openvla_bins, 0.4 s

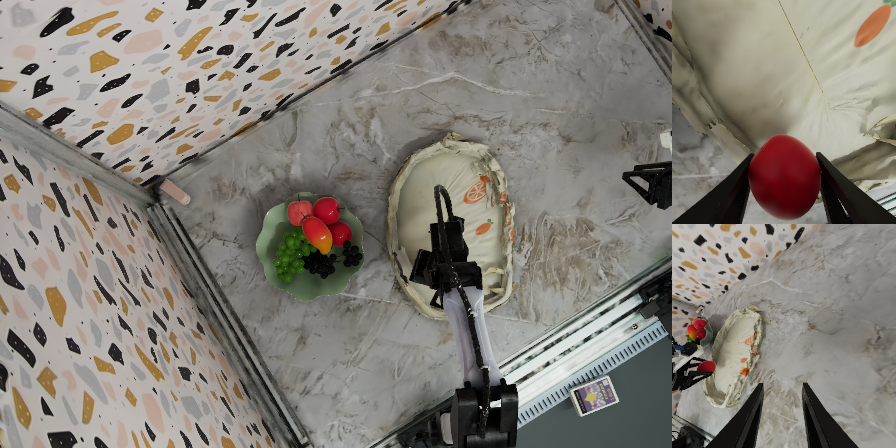R 589 -99 1283, -64 -33 69, 77 -33 55, 38. L 208 97 1367, 0 2 100, 96 27 0, 60. Camera 1430, 0 -13 -99

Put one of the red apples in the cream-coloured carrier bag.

128 128 128 128 128 128 106 128 129 136 128 127 128 160
